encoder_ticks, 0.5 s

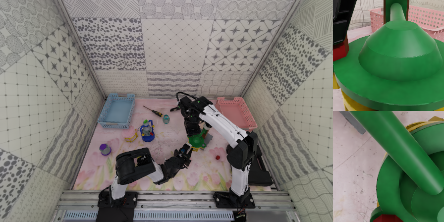R joints 38 113 115 -90 0 118, 298 -76 186, 1 2 -100, -99 -16 -1, 21. L joints -69 112 35 73 -29 -1, 242 -83 119, 77 -63 -8, -64 -77 0, 21. Camera -112 59 886, 63 0 -77, 1 -100 1
2476,3339,3360,1022,2046,3391,21,1265,3327,2442,2881,1720,2041,21

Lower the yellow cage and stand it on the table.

2473,3341,3348,1028,2053,3389,0,1265,3327,2443,2874,1725,2041,22
